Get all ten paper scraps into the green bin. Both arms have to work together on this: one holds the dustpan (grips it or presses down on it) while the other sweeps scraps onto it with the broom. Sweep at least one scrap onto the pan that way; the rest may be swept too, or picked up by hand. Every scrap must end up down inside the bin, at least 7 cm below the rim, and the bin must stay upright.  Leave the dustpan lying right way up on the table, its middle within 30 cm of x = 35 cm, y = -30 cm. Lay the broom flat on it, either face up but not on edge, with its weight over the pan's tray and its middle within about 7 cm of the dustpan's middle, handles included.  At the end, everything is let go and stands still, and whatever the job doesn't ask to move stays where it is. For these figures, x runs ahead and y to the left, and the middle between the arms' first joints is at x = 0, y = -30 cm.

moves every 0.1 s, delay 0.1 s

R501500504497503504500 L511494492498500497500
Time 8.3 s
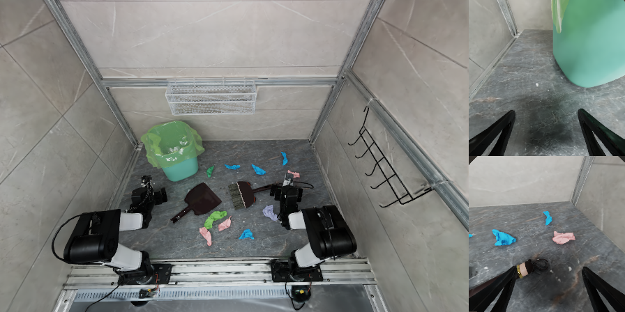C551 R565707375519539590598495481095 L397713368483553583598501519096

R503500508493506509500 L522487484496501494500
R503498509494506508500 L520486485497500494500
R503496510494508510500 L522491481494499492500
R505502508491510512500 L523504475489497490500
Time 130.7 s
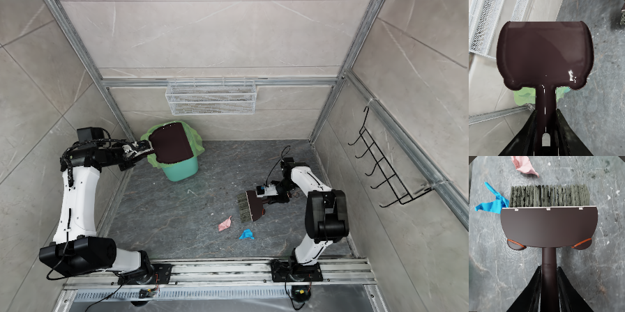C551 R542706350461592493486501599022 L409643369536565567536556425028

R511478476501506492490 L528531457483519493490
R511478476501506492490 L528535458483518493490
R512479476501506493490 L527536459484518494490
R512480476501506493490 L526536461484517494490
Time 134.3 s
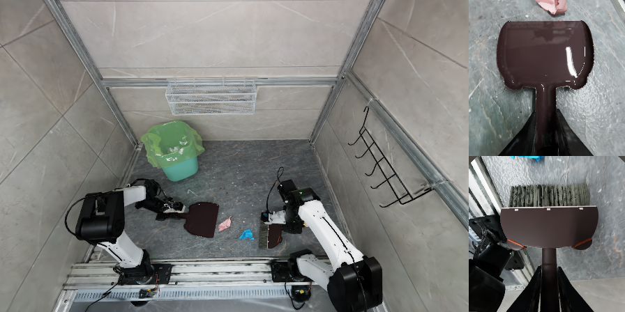C551 R557699317508600499514500599022 L433723337562578497489504401028

R501500498 L497506485494504502490
L497505485494504502490
L497504486495503503490
L497502490497502502490
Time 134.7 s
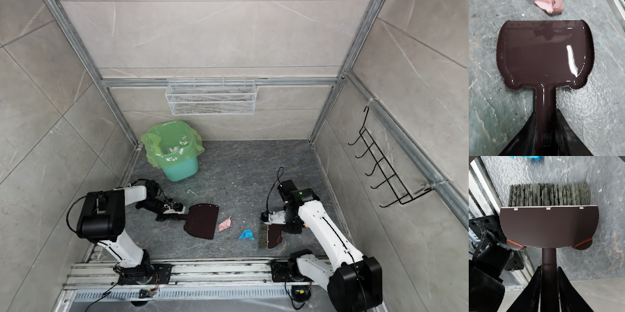C551 R557699317508600499514500599022 L433724336562578493488501401028

L498501493498501502490
L499501495
L499500496
L500500497
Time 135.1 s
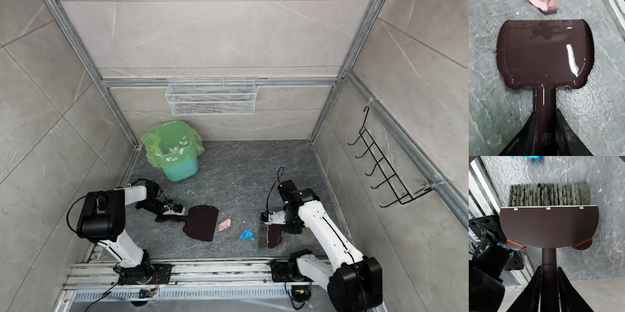C551 R557699317508600499514500599022 L433724334561579492486500401028

L500500497
L500500498
hold
hold
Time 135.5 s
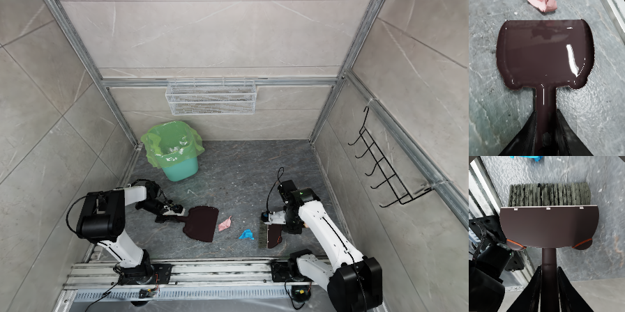C551 R557699317508600499514500599022 L433724334561579491486500401028

hold
R486499502
R472499504
R460499507
R456497511502503501490
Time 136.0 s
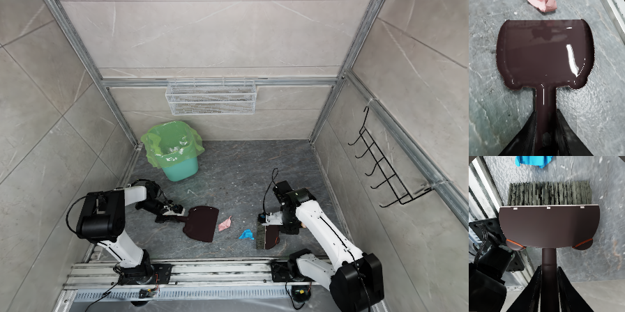C551 R553700316509600498511501599022 L433724334561579491486500401028

R455496513503505502490
R454495513503506503490
R452495512503506503490
R450494513503506504490
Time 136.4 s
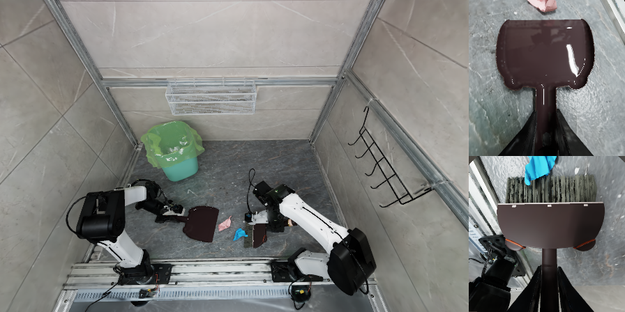C551 R541701318511599497509502600022 L433724334561579491486500401028

R449494513503506504490
R449494512503506504490
R449494512503505505490
R449493511503505505490
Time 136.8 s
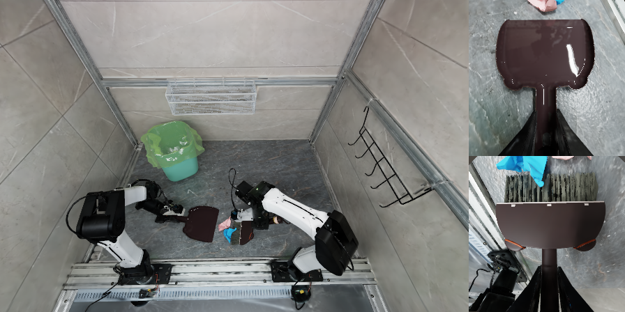C551 R527701321512599498510501599022 L433724334561579491486500401028

R449493511502505505490
R448493510502504505490
R449492509502504505490
R451490508502503504490
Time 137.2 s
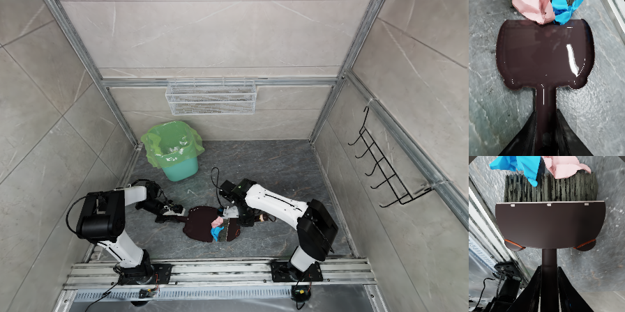C551 R513701324512599499511500599022 L433724334561579491486500401028

R456489506501503504490
R460490505500503503490
R471491502500503503490
R478492500499502502490
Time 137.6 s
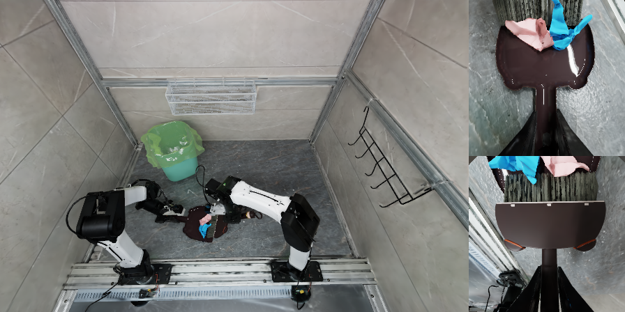C551 R500700326510599500512499599022 L433724334561579491486500401028

R500490495
R514488493
R523487492
R519485494501501504490
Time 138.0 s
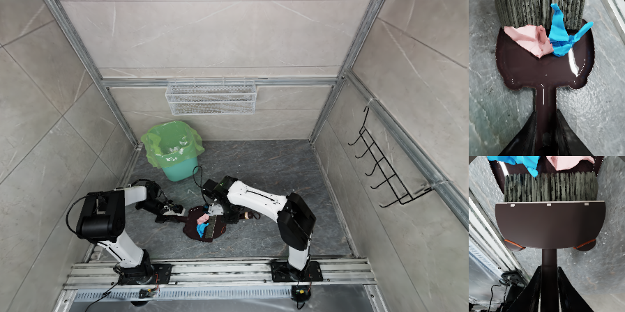C551 R501701325512599499514500599022 L433724334561579491486499401028

R522477495501500504490
R528472494501499504490
R523476494501499503490
R513482495500498503490
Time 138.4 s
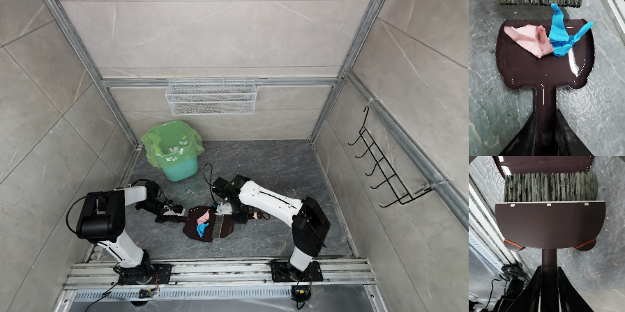C551 R509696324510600499516499599022 L433724334561579491486499401028

R502490496
R499495497
R497495498
R497495498
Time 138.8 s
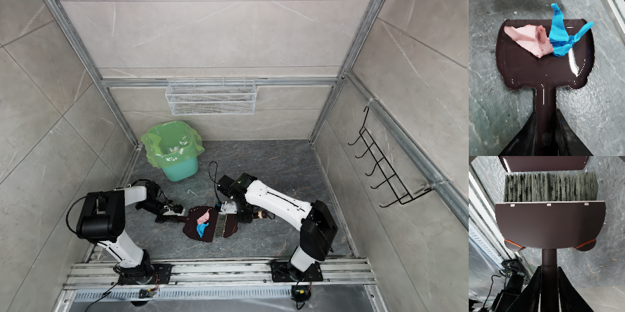C551 R512693324509600499515499599022 L433724334561579491486499401028

R497495498
R497495499
R497495500
R497495501
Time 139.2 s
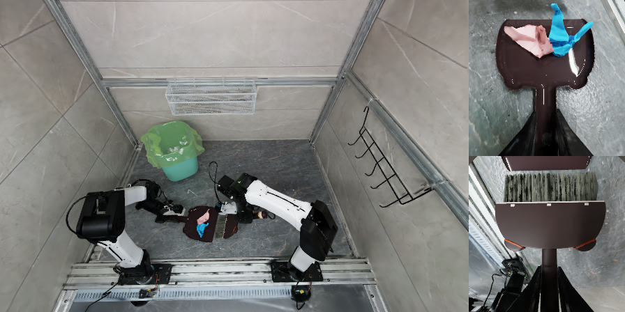C551 R512693323509600498514501599022 L433724334561579491486499401028

R497495501
R498496501
R499498501
hold
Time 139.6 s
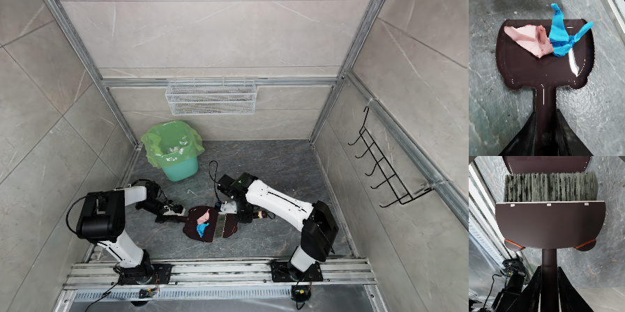C551 R512692323508600499514500599022 L433724334561579491486499401028

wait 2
R507503506501506503490 L495486501500499499490
R515505511502511507490 L491472503500497498490
R517507512502512508490 L491468503500497498490
R517509512503513508490 L489459508503495496490
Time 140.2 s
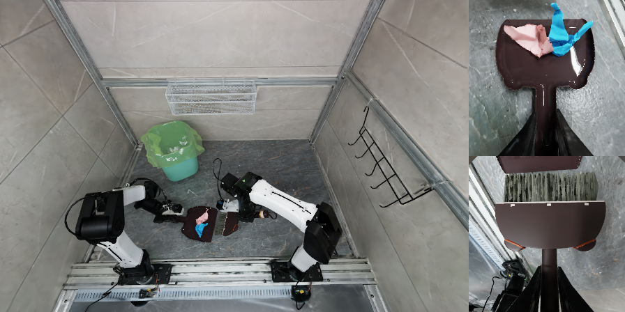C551 R516692326503600500522500598022 L430721333558581490489495401028

R512511512503512508490 L490453510504494492490
R512513513503512508490 L489447512505493490490
R509511512502510507490 L494455510505495490490
R508510512503511508490 L499453509506495489490
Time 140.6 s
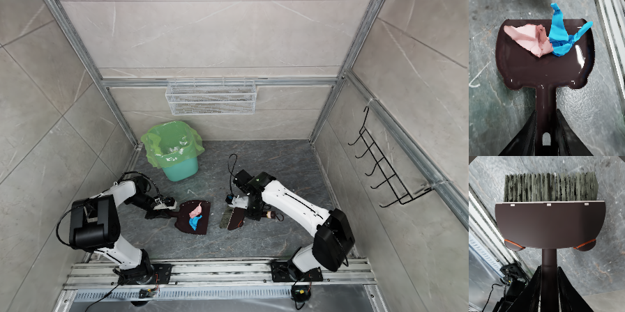C551 R521694329497600502532499595022 L423711335558581495499495400028

R509511513503511508490 L501450510506495488490
R513512514504513509490 L500442514507493487490
R509510512503511507490 L503449514508494487490
R507510513504510508490 L510448513508494486490
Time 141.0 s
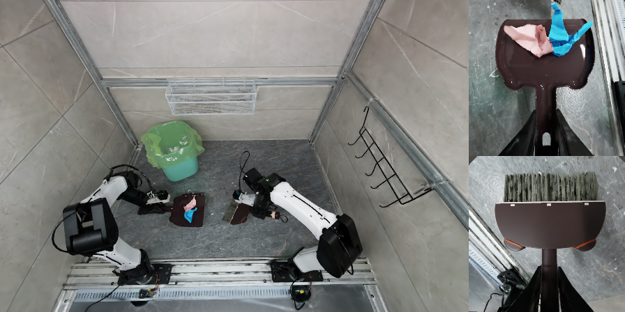C551 R525696331491599505541500591022 L419702337559581498505494400028

R508511514505511509490 L515445513507494486490
R512513516505513509490 L516437518508492486490
R509510514504511507490 L515445517509493487490
R506509515505511508490 L521447515508493487490
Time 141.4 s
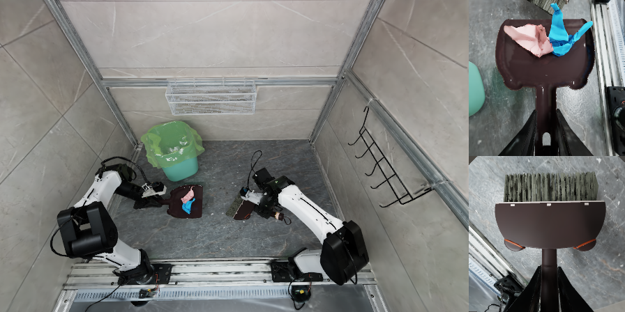C551 R529698334486599509551500586022 L419691340561579503510495401028

R507510516506512509490 L527447514507494487490
R512511517507514509490 L530441519508493487490
R508509515506511508490 L528446517509495488490
R507508517507511508490 L529447516508494488490
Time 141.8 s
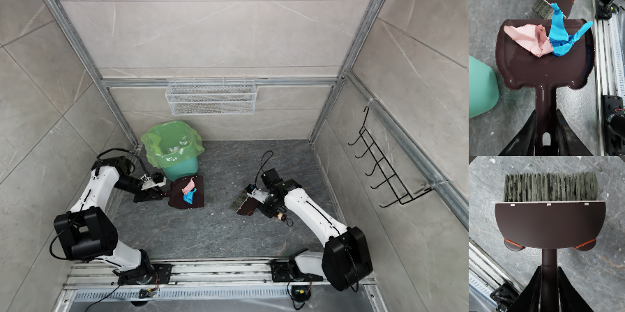C551 R534700337481597516561499579022 L423679344562578508518496402028

R508509518507511508490 L531447516507494488490
R512510519508513509490 L535442519508494488490
R508508517507511507490 L530448516509496488490
R508507518508511508490 L527447517509494488490
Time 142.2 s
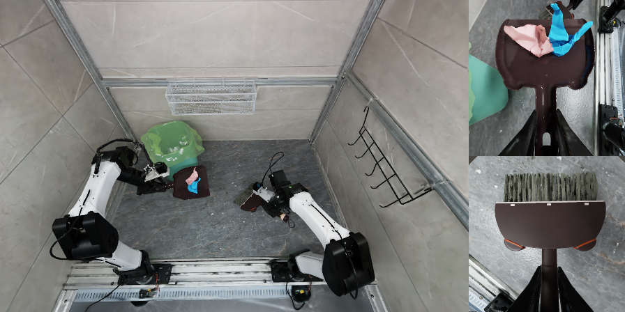C551 R538703340478595521568500573022 L427671348561578512524496403028

R509508520509512508490 L526446519508492489490
R513509521510514509490 L528441522509492489490
R517510524512517509490 L520443524509490490490
R520510528515519510490 L509450524508488490490
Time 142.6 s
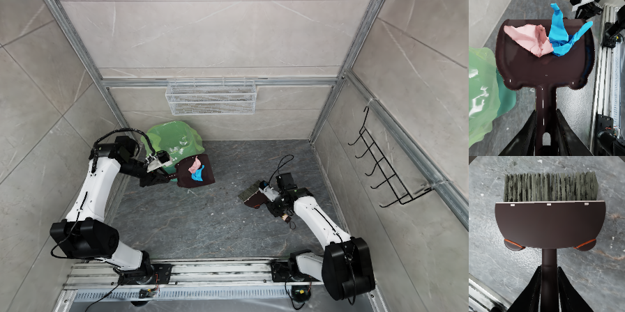C551 R543705343476593529577500564022 L432659352561577520533498406028

R521509530516520510490 L493458525507485491490
R520507531517519509490 L482461526508484492490
R514503530516515508490 L480465524509486493490
R514501530516514507490 L476468523510487494490
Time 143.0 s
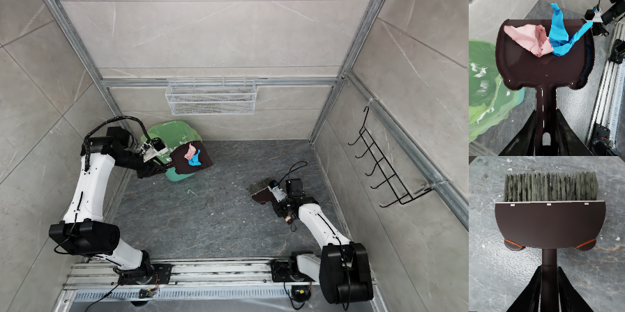C551 R550710347477588541587500548022 L428651358558575531549497413028

R515500530516515507490 L474470523511487494490
R517502528516515506490 L472470524512487495490
R511500523513511505490 L470472527512487496490
R505497519510507503490 L469472531513487498490
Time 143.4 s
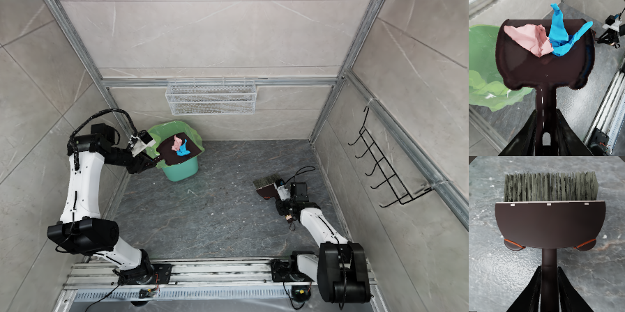C551 R555712352480583553593500537022 L417648362552575540565496424028

R502495516508504502490 L469473533513488499490
R502497513507503502490 L470475539513487501490
R502498511506503502490 L472476543512487502490
R502499509505502502490 L476477544512488503490
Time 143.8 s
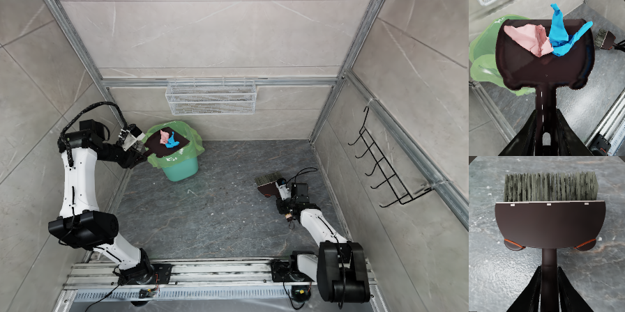C551 R555712354480580556594500534022 L406647369543577547578496437028

R501499508504502501490 L482477550512488503490
R501498507504501501490 L489477554512489503490
R500497506503501501490 L495476554513490503490
R500498503 L494476544517495509490
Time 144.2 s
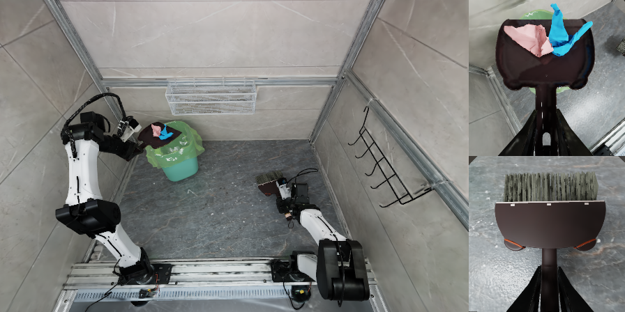C551 R555712356480578559595500532022 L399648380531580551587498451028

L490474533521499515490
L485470527525501520490
L484466526528503523490
L487457525531506525490
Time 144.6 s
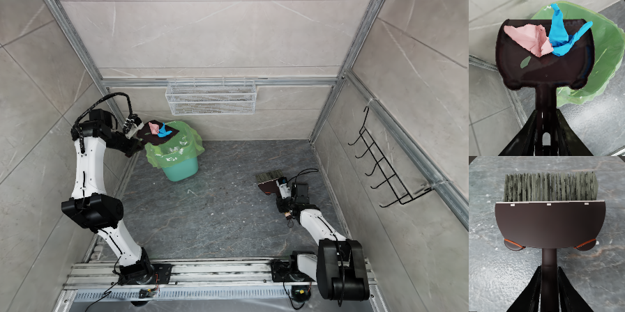C551 R555711357480577560595500532022 L393653387515583554590512458028

L489449526533507527490
L491446526534508528490
L493447525533508528490
L495446524533507528490
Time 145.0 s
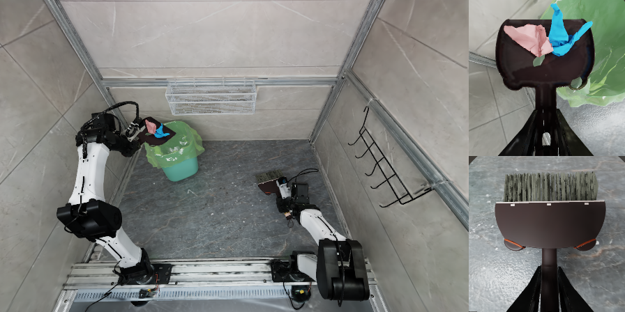C551 R555711357480577560595500532022 L390652388499579562584534458028

L496444524533507529490
L499442522534507529490
L500439520534507529490
L503438518534506529490
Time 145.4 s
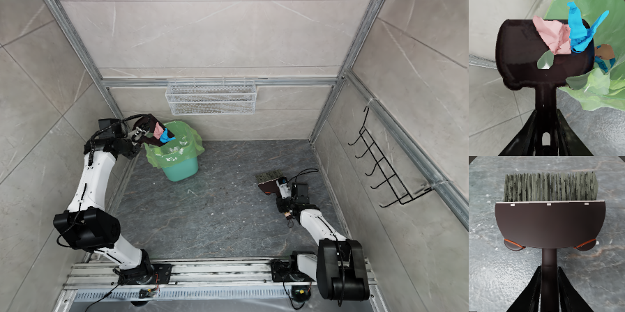C551 R555711357480577560595500532022 L388653390484570570571557459028

L504435517535506528490
L506436515535505528490
L507436512535505528490
L509436510534505529490
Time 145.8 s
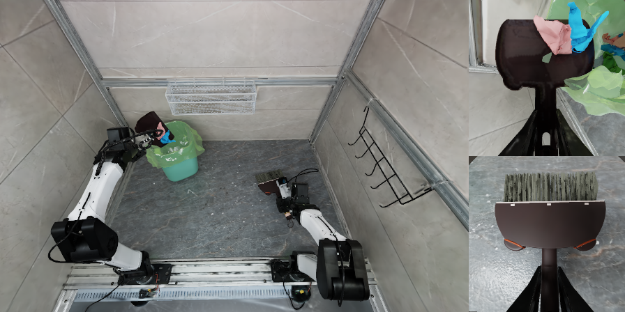C551 R555711356480578560595500532022 L390652391471553580550579465028

L509435508534504529490
L510434506534504527490
L510433504533504524490
L510432503532503521490
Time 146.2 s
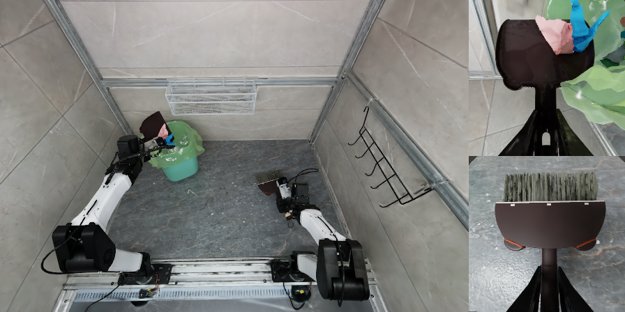C551 R555712356480578560595500532022 L392653391464539585530591472028

L510431501532504519490
L512432499532504519490
L513434497531504519490
L511435498529504514490
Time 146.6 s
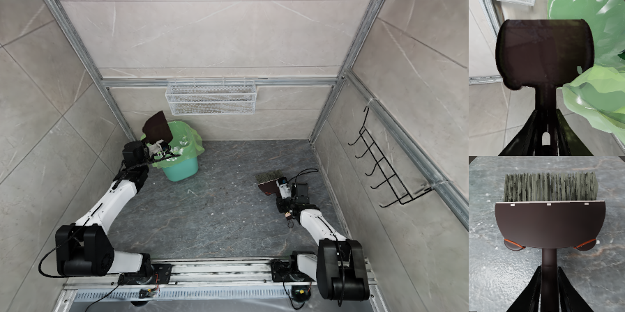C551 R555712356480578560595500532022 L394652391460524588513597480028

L508435498526504509490
L506436498524504505490
L506441497522504503490
L507445497520505502490
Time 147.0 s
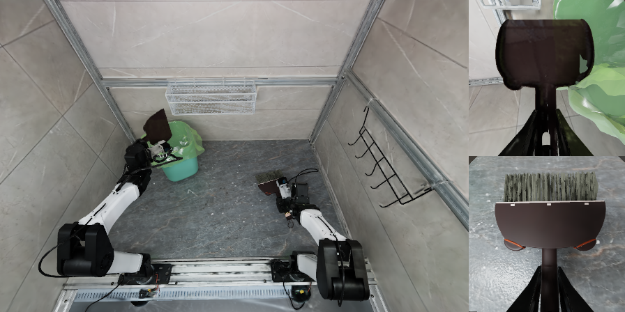C551 R555712356480578560595500532022 L394649392458514590504599486028

L507447497520505502490
L507450497519505501490
L506458499516504501490
L505470501512503500490
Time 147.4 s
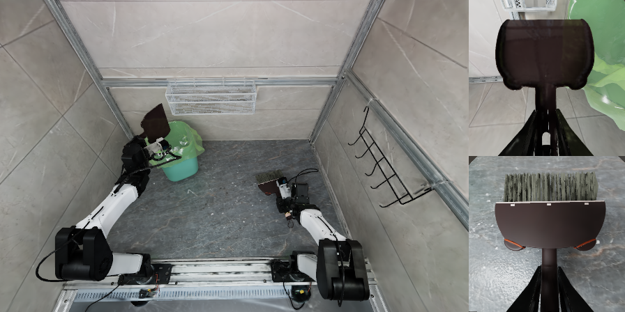C551 R555712356480578560595500532022 L395642391459507591502600494028

L504479502509502500490
L502484502507501500490
L501488501505501499490
L500493501
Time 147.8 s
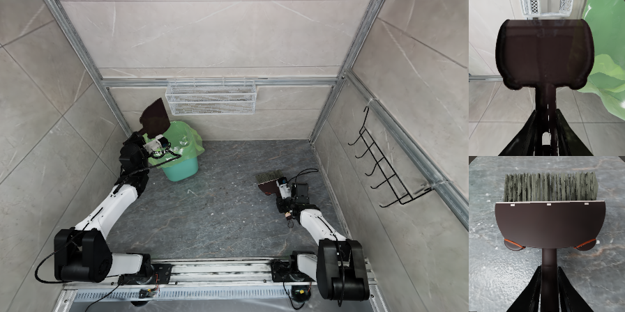C551 R555712356480578560595500532022 L396637391461499592501600501028

L500497501
hold
hold
L499502501
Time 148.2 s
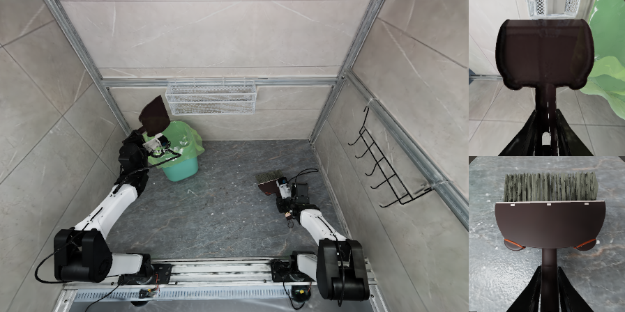C551 R555712356480578560595500532022 L396635391462497592502600504028

L499502500
L499503501
L499504501
L499504500
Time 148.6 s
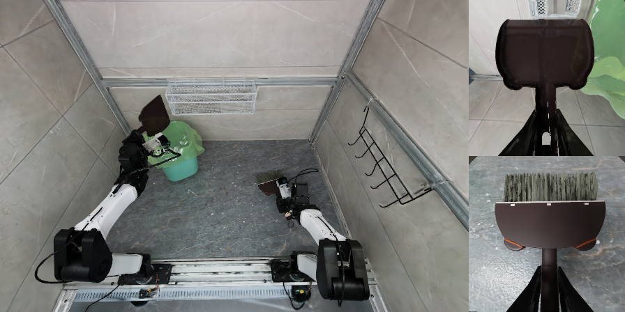C551 R555712356480578560595500532022 L396635391462497592502600504028

L499504500
L499504500
L512500495495498494490
L525496490491497488490
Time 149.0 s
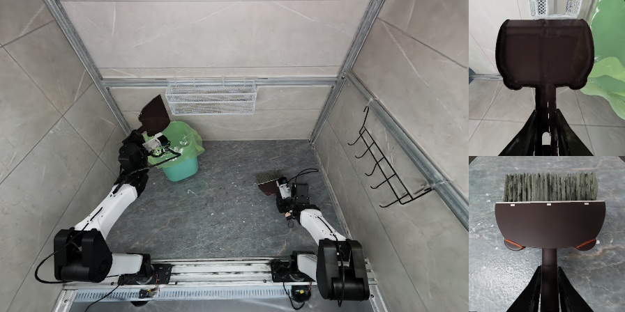C551 R555712356480578560595500532022 L397635391462498592503600503028

L536492485489496484490
L535491478488494482490
L528498473486491482490
L524504471484490483490
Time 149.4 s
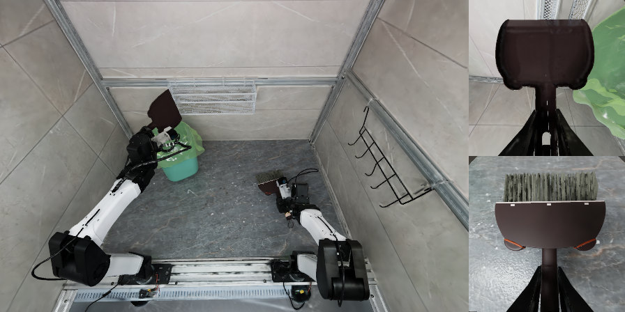C551 R555712356480578560595500532022 L411628389464508593519598498028

L524509470484490484490
L525515472484490486490
L526524473483491488490
L526528473483491490490
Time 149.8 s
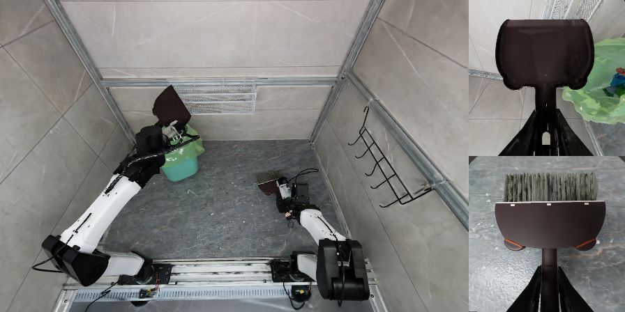C551 R555712356480578560595500532022 L423622382465522591538592492028

L525530471485491493490
L524528470487491494490
L522531470489491496490
L521532472491491498490
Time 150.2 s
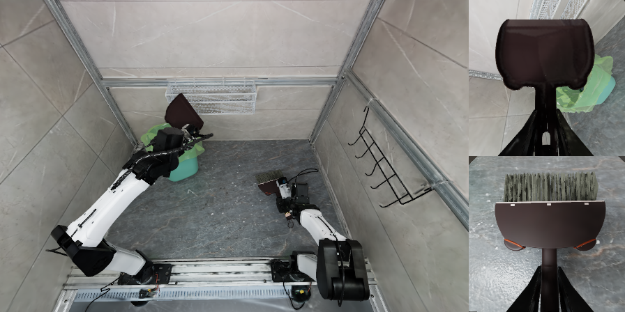C551 R555712356480578560595500532022 L437627375468536588550585484028

L518534473492492499490
L517534475494492500490
L516534477495492501490
L516533478496492502490
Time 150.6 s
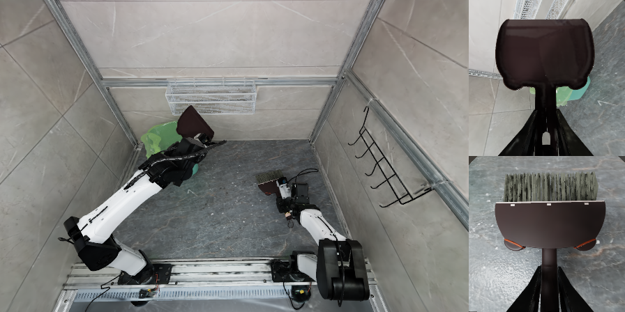C551 R555712356480578560595500532022 L448635368469544584557579480028

L515535479496493503490
L513535479497493503490
L511536480498493503490
L510539480497493504490
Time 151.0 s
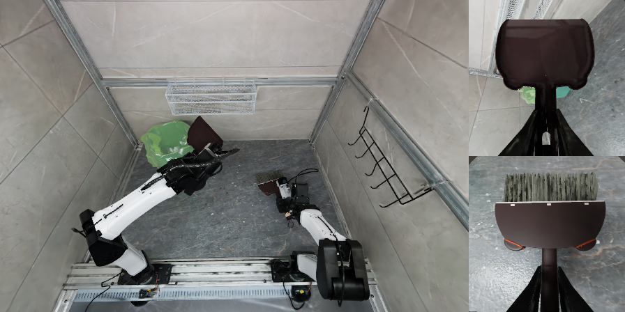C551 R555712356480578560595500532022 L459645362471549582564574479028

L509544481496494505490
L509545482496494504490
L507545482496494503490
L507545482496494502490
